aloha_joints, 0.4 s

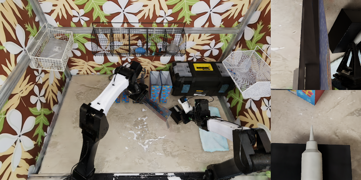R joints 4 86 37 2 -17 -17, 363 -219 61, 62 35 -71, 49 -87 0, 17. L joints -30 124 126 -77 33 -77, 362 -1 197, -9 -56 -83, 70 -63 35, 22. Camera -107 68 878, 62 -1 -78, -1 -100 0
[-0.523, 2.164, 2.200, -1.349, 0.578, -1.347, 0.23, 0.077, 1.509, 0.649, 0.043, -0.291, -0.303, 0.17]

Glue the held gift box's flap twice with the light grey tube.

[-0.523, 2.164, 2.199, -1.349, 0.578, -1.347, 0.20, 0.077, 1.509, 0.649, 0.043, -0.291, -0.303, 0.55]
